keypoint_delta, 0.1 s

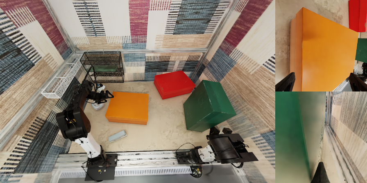R 526 687 229, 8 8 99, 100 3 -8, 0. L -241 623 430, 64 72 27, 75 -66 -1, 93. Camera 796, -1 78 63, 100 1 0

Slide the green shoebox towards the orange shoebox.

R501500502498501500498501500 L500500500
